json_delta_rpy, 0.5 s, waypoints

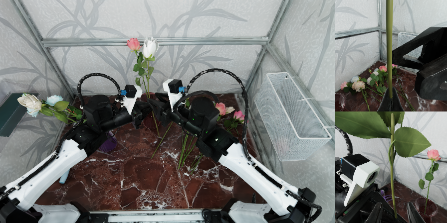R 298 -11 443, 64 77 4, 77 -63 -10, 35. L 312 0 389, 47 -88 -7, -88 -48 6, 2. Camera -114 -51 882, 63 -1 -78, -2 -100 0

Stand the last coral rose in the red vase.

{"right": {"position": {"x": -14.1, "y": -61.2, "z": -35.0}, "rotation": {"roll": -4.0, "pitch": 10.1, "yaw": -6.7}, "grip": 0.39}, "left": {"position": {"x": 5.6, "y": 27.2, "z": 8.5}, "rotation": {"roll": 1.5, "pitch": 0.8, "yaw": 6.3}, "grip": 0.00}}
